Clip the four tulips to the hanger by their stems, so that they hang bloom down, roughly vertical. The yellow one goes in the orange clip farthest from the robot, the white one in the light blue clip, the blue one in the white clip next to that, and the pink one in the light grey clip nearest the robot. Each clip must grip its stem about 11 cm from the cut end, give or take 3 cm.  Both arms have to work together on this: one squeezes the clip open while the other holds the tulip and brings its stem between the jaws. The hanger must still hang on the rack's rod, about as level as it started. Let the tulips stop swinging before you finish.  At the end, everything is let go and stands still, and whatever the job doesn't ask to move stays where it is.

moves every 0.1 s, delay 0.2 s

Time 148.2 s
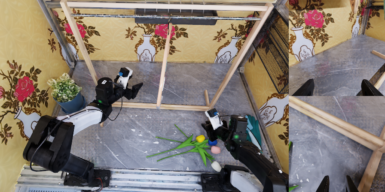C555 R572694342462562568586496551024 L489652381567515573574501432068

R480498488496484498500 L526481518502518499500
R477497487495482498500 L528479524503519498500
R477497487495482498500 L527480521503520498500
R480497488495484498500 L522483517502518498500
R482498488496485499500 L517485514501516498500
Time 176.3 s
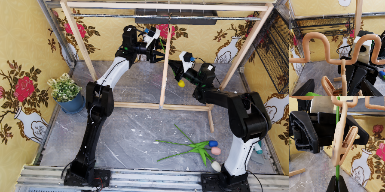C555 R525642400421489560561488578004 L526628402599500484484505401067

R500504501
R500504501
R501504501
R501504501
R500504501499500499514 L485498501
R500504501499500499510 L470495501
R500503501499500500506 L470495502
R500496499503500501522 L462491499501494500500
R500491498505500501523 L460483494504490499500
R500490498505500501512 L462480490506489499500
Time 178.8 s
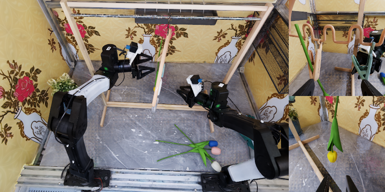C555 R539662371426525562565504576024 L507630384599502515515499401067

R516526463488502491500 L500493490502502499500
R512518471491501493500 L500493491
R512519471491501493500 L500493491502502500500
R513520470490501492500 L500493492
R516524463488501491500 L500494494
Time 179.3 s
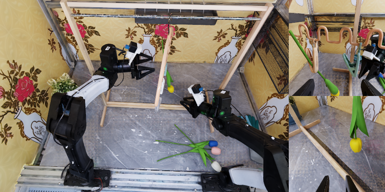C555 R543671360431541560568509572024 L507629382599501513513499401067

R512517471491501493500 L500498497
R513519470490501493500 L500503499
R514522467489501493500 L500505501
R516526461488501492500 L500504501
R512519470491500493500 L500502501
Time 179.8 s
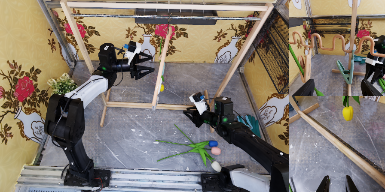C555 R548678348437554555571513569024 L507627380599501511511501401067

R512520469490500493500
R514521467489500493500
R516525460488501492500
R512519468490500494500
R511519470490500494500
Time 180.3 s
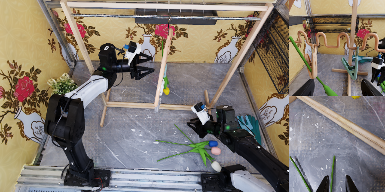C555 R552685338442564550574516565024 L507627380599501511511501401067

R511518471490499494500
R511518470491499494500
R510516473492499495500
R507511480494499496500
R506509483494499497500
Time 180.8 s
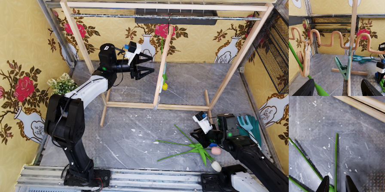C555 R556692327448574543577518562024 L507627380599501511511501401067

R505507485495499498500
R504507485496499498500
R504507485496499498500
R503506486497499498500
R503505487497499498500
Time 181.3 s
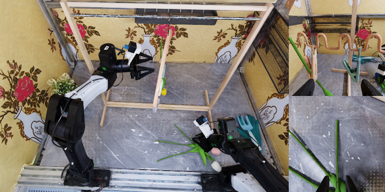C555 R559695322451578539578519560024 L507627380599501511511501401067

R503505487497499499500
R502504488497498499500
R501503490497498500500
R500502493498498500500
R499501494
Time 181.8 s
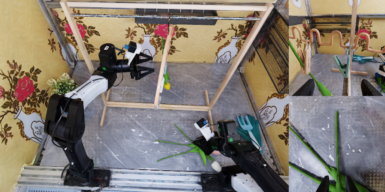C555 R560697320453580537579519559024 L507627380599501511511501401067

R499500495
R499500495
R499500495
R499499496
R498499498
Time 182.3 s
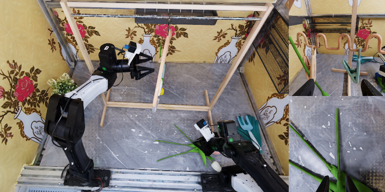C555 R560697319453581536579519559024 L507627380599501511511501401067

R498500499
R498499500
R499498500
hold
hold
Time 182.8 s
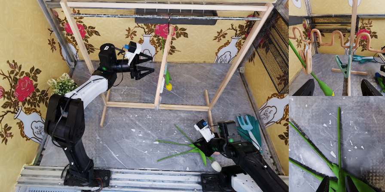C555 R560697318453581536578519560024 L507627380599501511511501401067

hold
hold
hold
hold
hold
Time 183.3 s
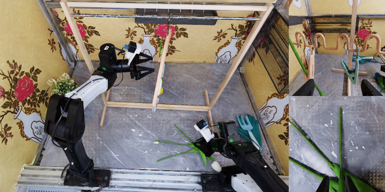C555 R559697318452580535578520560024 L507627380599501511511501401067

hold
hold
hold
hold
hold
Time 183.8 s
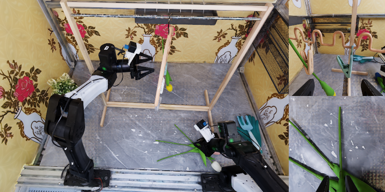C555 R560697318452580535578520560024 L507627380599501511511501401067

hold
hold
hold
hold
hold
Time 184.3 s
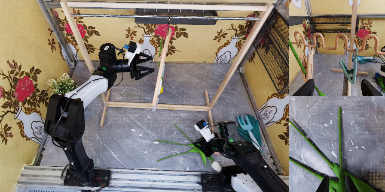C555 R560697318452580535578520560024 L507627380599501511511501401067

hold
hold
hold
hold
hold
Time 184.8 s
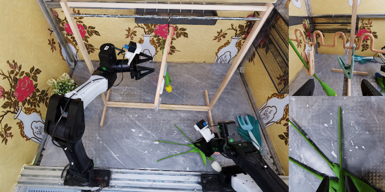C555 R560697318452580535578520560024 L507627380599501511511501401067

hold
hold
hold
hold
hold
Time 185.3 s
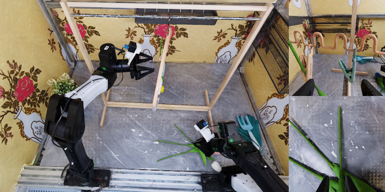C555 R560697318452580535578520560024 L507627380599501511511501401067

hold
hold
hold
hold
hold
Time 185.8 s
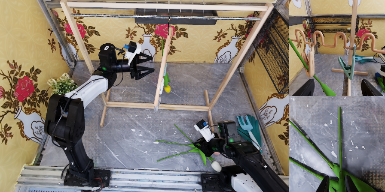C555 R560697318452580535578520560024 L507627380599501511511501401067

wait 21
R496505503504499496500
R493510506507498491500
R492515509510498489500
R496517512510501489500
R500516515510504490500
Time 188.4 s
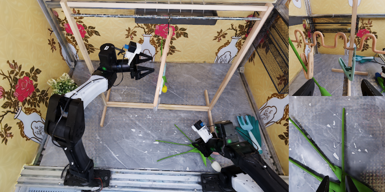C555 R557698318454581536575514565024 L507627380599501511511501401067

R501512515508505493500
R500509514506505497500
R500507513504505499500
R498507510503504500500
R498507508502503500500
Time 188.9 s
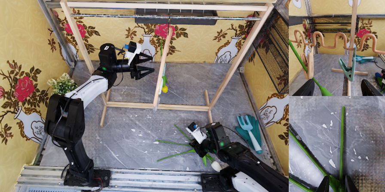C555 R556703322462582542575501566024 L507627380599501511511501401067

R497508506502503500500
R498505505502503501500
R499504503502502501500
R501503502
R501503501
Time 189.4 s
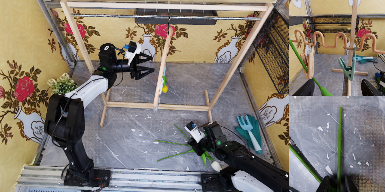C555 R555705323463583542576501565024 L507627380599501511511501401067

R502504500
R501504500
R502503500
R501502501
hold
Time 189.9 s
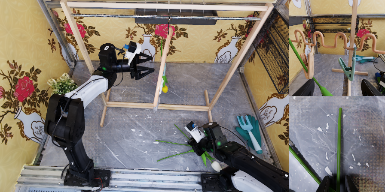C555 R555706323463582543576501565024 L507627380599501511511501401067

hold
hold
hold
hold
hold
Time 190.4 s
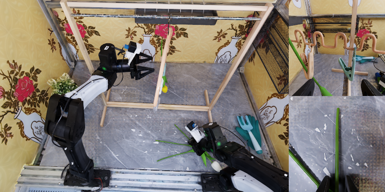C555 R555706324463582544577500564024 L507627380599501511511501401067

hold
hold
hold
hold
hold
hold
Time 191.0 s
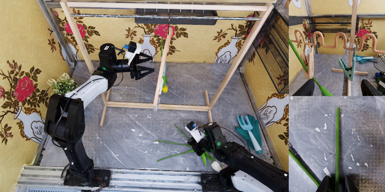C555 R555706324463582544577500564024 L507627380599501511511501401067

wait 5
R500500499500500500476
R500500499500500500476
R500500500500500500493
hold
hold
hold
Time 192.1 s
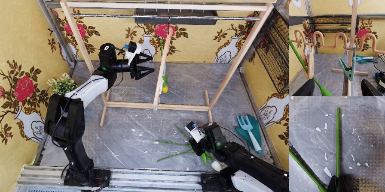C555 R555706324463582544577500564004 L507627380599501511511501401067

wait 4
R501489500499500499497
R501479500498500498497
R497465505498499498497
R492456511499497498497
R493464510499497498497
R490471513502494501497
R487476516505491504497
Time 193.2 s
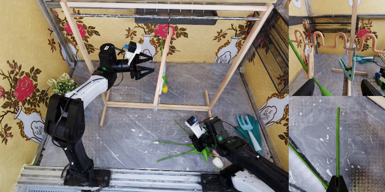C555 R553693327463581545577500564004 L507627380599501511511501401067

R485477519507490507497
R479469527511489510497 L503500499500503500500
R474463533515487513497 L506501498500506500500
R475463532515487513497 L507501498500506500500
R474461535517486514497 L510501495500510500500
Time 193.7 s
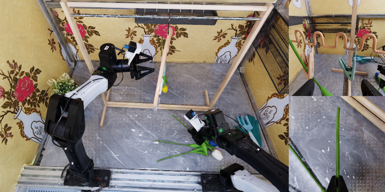C555 R550689333455578544571501570004 L507627381599501511511501401067

R472460537519485515497 L514500491500514500500
R475464532517487513497 L513499491500513500500
R475461534519487514497 L515501489499514500500
R474458536520486516497 L515502489498515500500
R479463531518488513497 L512502491498512500500
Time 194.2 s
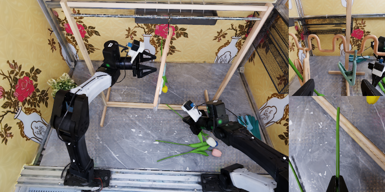C555 R544682344441565548563500578004 L511627381600501499499503400067

R478461533519487514497 L517502491498509500500
R477458534522485515497 L522501490498506500500
R476455540523484517497 L525498492499505500500
R476453541525483518497 L524499494499503500500
R476451539526482519497 L514500498
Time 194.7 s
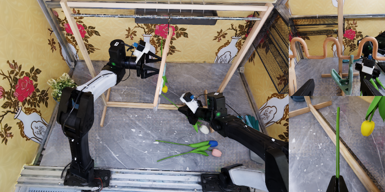C555 R538675356427548548554497584004 L518627378599500488488502401067

R477450537527482519497 L506502500
R479452533526483517497 L502503502
R481453530524483516497 L502503502
R481455522521486517497 L501502501
R481458516517489517497 L501502501
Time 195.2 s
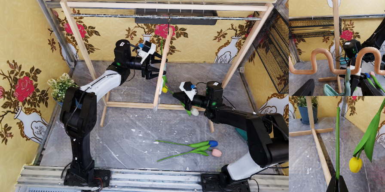C555 R531666371412521543540485590004 L521627376599500486486503401067

R481464507512492517497 L501502501
R481465503509495516497 L501502501
R485470500507496513497 L501502500
R487473501506497511497
R490476503505499511497
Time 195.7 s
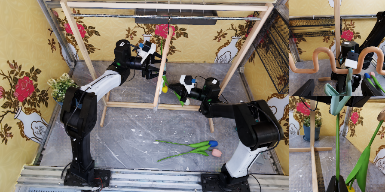C555 R526658375407502537536481591004 L521627377599500487487501401067

R491481504504499508497
R491484504503500508497
R492484505503500507497
R494487506503501506497 L500500500500500500484
R496490506503501504497 L500500500500500500484
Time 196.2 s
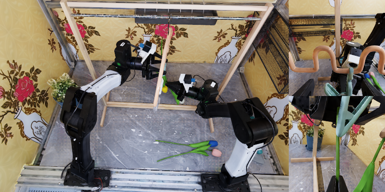C555 R522653374406492534535482592004 L521627377599500487487500401067

R498491506502501503497 L500500500500500500491
R499492506502501503497
R499494506502501502497
R499495506502502502497
R499496505 L500502498500500500486
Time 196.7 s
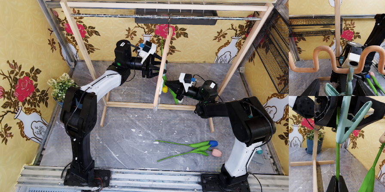C555 R521651374406489534535482592004 L521627377599500487487500401052

R499497503 L500503496500500500486
R499498502 L500505495500500500481
L499507493500500500488
L498506494500500500481
L498506495499500501487
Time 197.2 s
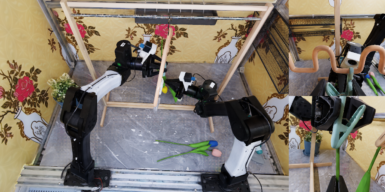C555 R521650376407487535537481591004 L522628377599500487487501401032

L498506495499500501493
L498506495
L498506495
L498506495
L498506496498500501506
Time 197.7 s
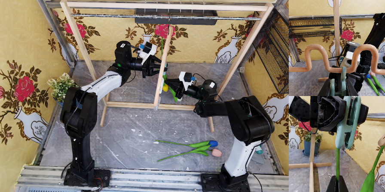C555 R521650376407487535537481591004 L521628376599500487487502401020

L499505498
L499505499
L500505500
L500505500
L500505501
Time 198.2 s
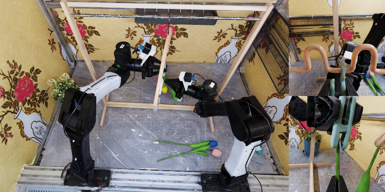C555 R521650376407487535537481591004 L521628375599500487487501401020

L500504501
L500504501
L500504501
L500504501
L500503501
L500503501
L500503501
L500503501
L500503501
L500503501
L500503501
L500503501
R499500499 L500503501
R498500498501500499497 L500503501
R497497498 L500503501
R497495498 L500503501
R499490499 L500503501
R500486499 L500503501
